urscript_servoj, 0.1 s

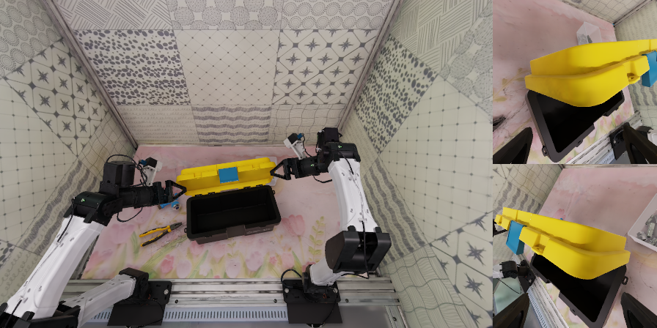R joints -2 89 97 -78 -49 -19, 320 -195 306, 27 75 -61, 52 -64 -57, 91. L joints -14 60 69 -54 26 -24, 250 170 286, 50 -59 -63, -20 -79 58, 90. Camera -120 -70 884, 63 -1 -77, -1 -100 0
servoj([-0.0429, 1.5542, 1.6958, -1.3594, -0.8582, -0.3370]) # right
rq_move(4) # right
servoj([-0.2433, 1.0428, 1.1989, -0.9503, 0.4495, -0.4116]) # left
rq_move(6) # left

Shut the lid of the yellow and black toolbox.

servoj([-0.0382, 1.5687, 1.6993, -1.3336, -0.8865, -0.3395]) # right
rq_move(2) # right
servoj([-0.2385, 1.0492, 1.2391, -0.9069, 0.4710, -0.3817]) # left
rq_move(4) # left
